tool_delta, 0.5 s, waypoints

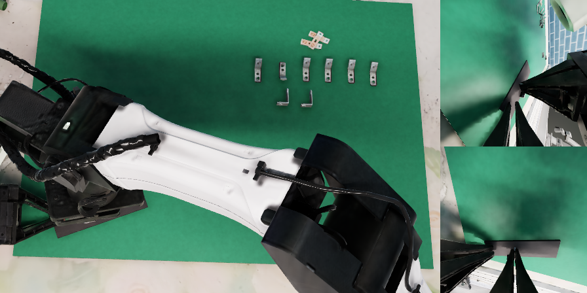R -94 830 205, -10 99 -5, 97 11 23, 1. L -142 835 193, 84 52 12, 54 -83 -17, 6. Camera 854, 7 94 32, 100 -7 0

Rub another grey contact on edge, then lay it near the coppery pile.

R511554496497500502499 L483480502510496492501
